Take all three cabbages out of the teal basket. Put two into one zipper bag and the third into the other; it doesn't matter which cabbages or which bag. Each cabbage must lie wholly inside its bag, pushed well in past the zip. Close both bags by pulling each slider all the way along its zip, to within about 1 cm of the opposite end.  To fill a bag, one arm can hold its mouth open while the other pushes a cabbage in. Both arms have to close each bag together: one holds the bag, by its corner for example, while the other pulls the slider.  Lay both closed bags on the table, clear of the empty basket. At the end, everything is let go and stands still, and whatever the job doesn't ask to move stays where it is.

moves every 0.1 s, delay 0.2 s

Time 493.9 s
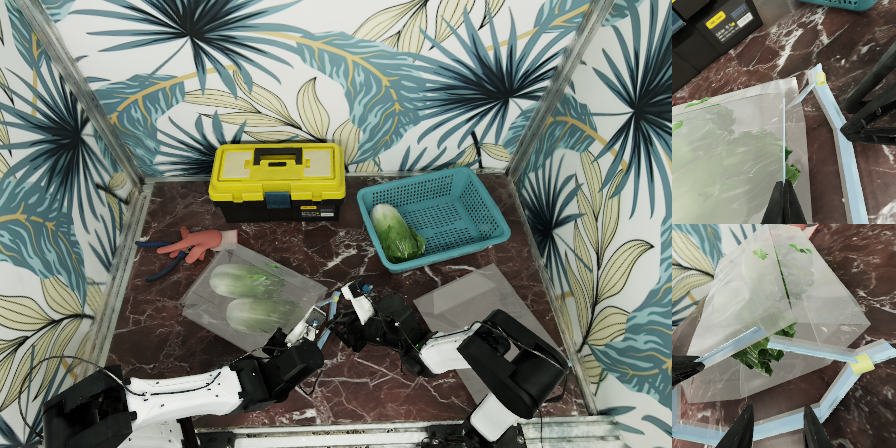C556 R496735342417546531554554565033 L480729334512557581583540460001

R497498507473503500500 L455504500511492525499
R497497507474502500500 L464501500509494521499
R497497507474502500500 L473500500507495517499
R497500507473502499500 L476500500506496515499
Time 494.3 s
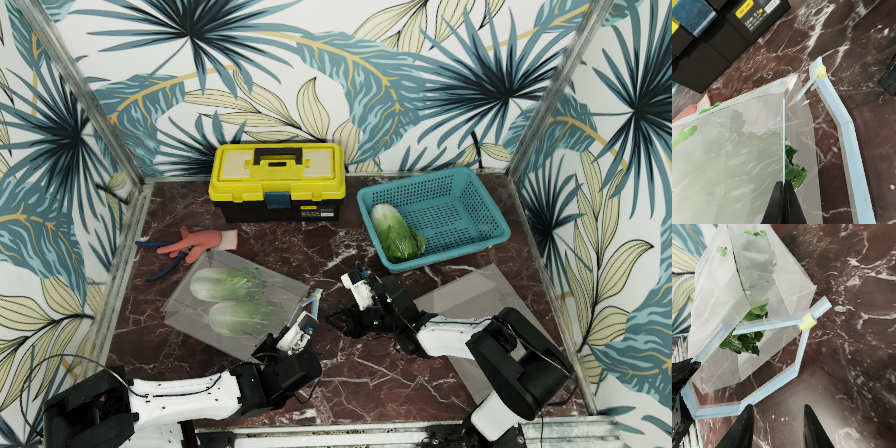C556 R496735344418553521556567548033 L473731333500553585579552467001

R497503506472502499500 L477501500505497514499
R497505505472502499500 L478500500505497514499
R497504504472502499500 L480500500504497512499
R496503505472501499500 L485499500504498509499
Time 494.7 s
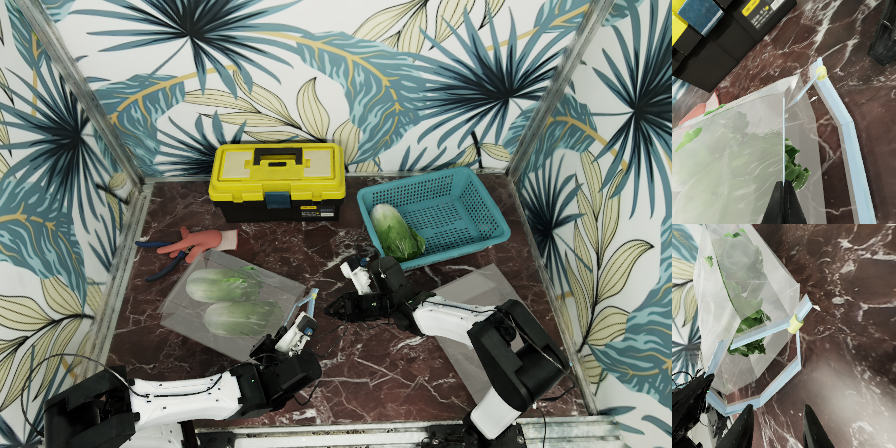C556 R496734347418557508557577528033 L471731333497551586577556469001

R495502505472501499500 L490499500502499506499
R496502505473501499500 L494499500501499504499
R493502508475501498500 L498498500
R490502512479501497500
